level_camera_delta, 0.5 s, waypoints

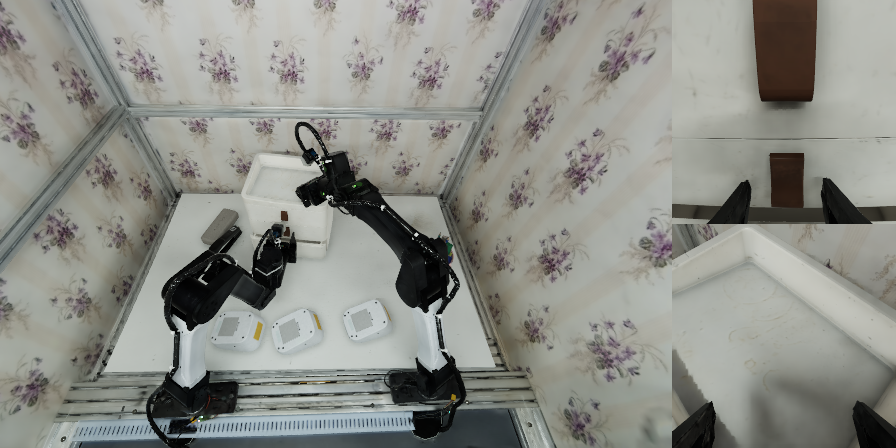R -55 611 660, -51 54 67, 77 -6 64, 89. L -140 765 587, 11 10 99, 99 2 -11, 44. Camera 882, 3 77 64, 100 -3 0

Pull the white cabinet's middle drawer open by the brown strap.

R508527490496501498501 L500499498500500499464
